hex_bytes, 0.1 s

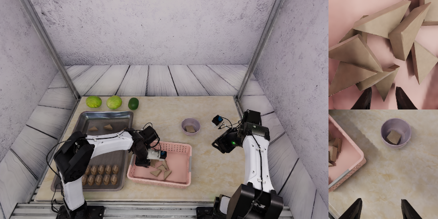R 238 697 429, -36 82 44, 78 1 63, 54. L -101 859 404, 17 98 0, -5 0 -100, 32. Camera 887, -1 74 67, 100 2 0

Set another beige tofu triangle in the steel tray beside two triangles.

8008008008008008005B18008008008008008009F6
